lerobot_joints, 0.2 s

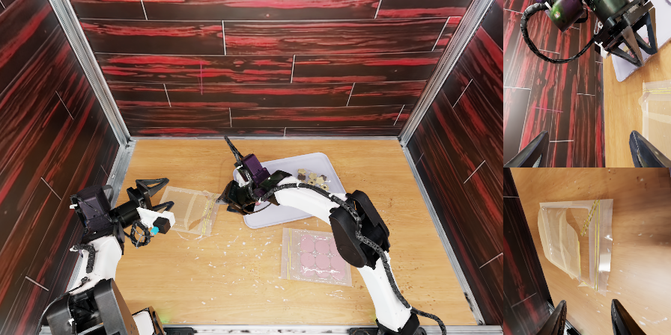R joints 42 129 102 -24 -23 64, 369 137 94, 13 68 -73, -16 -71 -69, 40. L joints 25 70 37 6 68 104, 327 284 220, 69 -70 -19, -29 -3 -96, 74. Camera -126 52 899, 63 0 -78, 0 -100 0
{"right_j1.pos": 42.3, "right_j2.pos": 128.6, "right_j3.pos": 101.7, "right_j4.pos": -24.4, "right_j5.pos": -23.4, "right_j6.pos": 63.8, "right_grip.pos": 45, "left_j1.pos": 24.7, "left_j2.pos": 70.5, "left_j3.pos": 36.6, "left_j4.pos": 5.8, "left_j5.pos": 67.6, "left_j6.pos": 103.7, "left_grip.pos": 83}

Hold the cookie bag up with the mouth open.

{"right_j1.pos": 42.2, "right_j2.pos": 128.2, "right_j3.pos": 101.4, "right_j4.pos": -24.1, "right_j5.pos": -23.4, "right_j6.pos": 63.7, "right_grip.pos": 44, "left_j1.pos": 25.0, "left_j2.pos": 70.8, "left_j3.pos": 36.4, "left_j4.pos": 3.4, "left_j5.pos": 68.5, "left_j6.pos": 104.1, "left_grip.pos": 83}
